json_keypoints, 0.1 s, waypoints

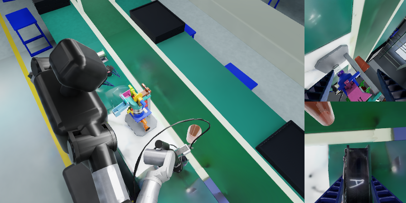R 306 -366 156, 49 -4 -87, -6 -100 1, 43. L 285 304 157, 54 -61 -58, 77 9 62, 75. Camera 26 -536 1228, 29 45 -84, 83 -55 0
{"right": {"points": [247.7, -361.6, 260.5, 308.0, -334.7, 155.4, 304.2, -397.9, 156.2]}, "left": {"points": [219.9, 376.7, 227.1, 321.8, 308.3, 187.2, 248.0, 299.3, 127.7]}}

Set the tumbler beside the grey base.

{"right": {"points": [250.3, -345.7, 264.0, 312.3, -329.2, 160.2, 308.2, -373.0, 160.1]}, "left": {"points": [217.6, 377.5, 226.9, 320.9, 310.8, 187.3, 248.0, 302.2, 126.5]}}
